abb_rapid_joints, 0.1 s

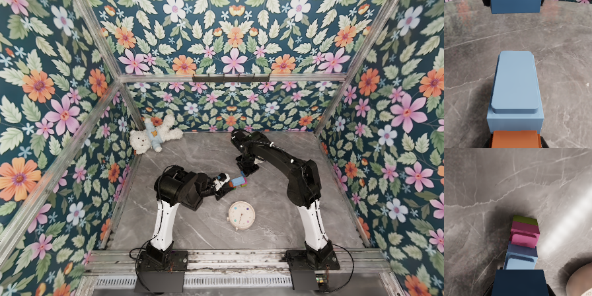R joints 35 127 116 -77 0 93, 361 -53 112, 2 3 -100, -85 -53 -3, 31. L joints -25 126 37 68 42 14, 333 19 26, 33 -90 -28, -94 -35 1, 31. Camera -118 62 886, 64 0 -77, -1 -100 0
T_ROB_R: MoveAbsJ [35.5,126.7,116.2,-77.0,-0.4,93.0], vmax, fine, tool0;
T_ROB_R: g_MoveTo 30.5;
T_ROB_L: MoveAbsJ [-25.3,125.8,36.8,68.3,41.6,13.8], vmax, fine, tool0;
T_ROB_L: g_MoveTo 30.7;

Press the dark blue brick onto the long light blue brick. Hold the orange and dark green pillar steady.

T_ROB_R: MoveAbsJ [37.9,131.1,121.6,-80.3,-0.3,108.1], vmax, fine, tool0;
T_ROB_R: g_MoveTo 0.0;
T_ROB_L: g_MoveTo 0.2;
